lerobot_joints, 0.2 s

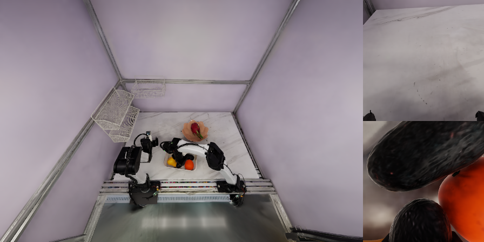R joints 65 130 110 -81 -1 109, 159 56 52, -10 -17 -98, -69 -70 19, 48. L joints 0 92 16 52 -7 3, 366 327 60, 90 13 -42, 10 -99 -8, 93. Camera -130 68 890, 64 -2 -77, -1 -100 2
{"right_j1.pos": 64.5, "right_j2.pos": 130.1, "right_j3.pos": 109.9, "right_j4.pos": -80.5, "right_j5.pos": -0.7, "right_j6.pos": 109.1, "right_grip.pos": 52, "left_j1.pos": 0.3, "left_j2.pos": 92.1, "left_j3.pos": 16.1, "left_j4.pos": 51.5, "left_j5.pos": -7.2, "left_j6.pos": 3.1, "left_grip.pos": 100}

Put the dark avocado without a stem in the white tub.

{"right_j1.pos": 64.6, "right_j2.pos": 129.7, "right_j3.pos": 106.4, "right_j4.pos": -77.0, "right_j5.pos": 0.1, "right_j6.pos": 108.4, "right_grip.pos": 46, "left_j1.pos": 0.3, "left_j2.pos": 92.1, "left_j3.pos": 16.1, "left_j4.pos": 51.5, "left_j5.pos": -7.2, "left_j6.pos": 3.1, "left_grip.pos": 100}
